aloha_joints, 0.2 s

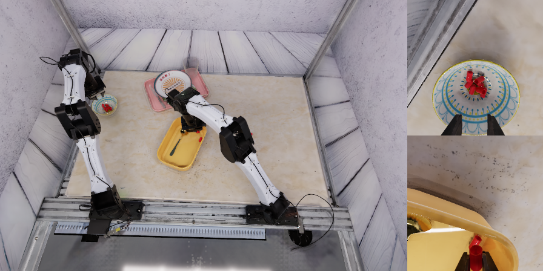R joints 46 143 133 -83 13 37, 357 0 65, 11 -19 -98, 12 -97 20, 10. L joints 17 145 144 -80 0 -19, 494 464 109, 16 5 -99, 60 -80 6, 22. Camera -165 -37 951, 48 1 -87, 3 -100 1
[0.302, 2.527, 2.521, -1.400, 0.003, -0.330, 0.26, 0.797, 2.500, 2.313, -1.449, 0.218, 0.651, 0.12]

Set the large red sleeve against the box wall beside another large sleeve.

[0.302, 2.527, 2.521, -1.400, 0.003, -0.330, 0.26, 0.736, 2.289, 2.170, -1.408, 0.151, 0.432, 0.07]
